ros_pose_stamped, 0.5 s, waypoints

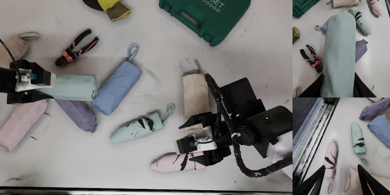R 180 -113 100, -17 62 -77, 96 27 0, 77. L 317 253 116, 7 -62 -78, -100 0 -8, 49. Camera 160 -4 737, 21 0 -98, 1 -100 0
right_pose: {position: {x: 0.1803, y: -0.1129, z: 0.1000}, orientation: {x: -0.568, y: -0.749, z: -0.206, w: 0.272}}
right_gripper: {position: 0.0769}
left_pose: {position: {x: 0.3172, y: 0.2530, z: 0.1162}, orientation: {x: 0.659, y: -0.675, z: 0.261, w: 0.204}}
left_gripper: {position: 0.0487}

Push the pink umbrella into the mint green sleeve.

right_pose: {position: {x: 0.1448, y: -0.1474, z: 0.0980}, orientation: {x: -0.584, y: -0.731, z: -0.217, w: 0.279}}
left_pose: {position: {x: 0.3170, y: 0.2532, z: 0.1156}, orientation: {x: 0.659, y: -0.676, z: 0.259, w: 0.204}}
left_gripper: {position: 0.0082}
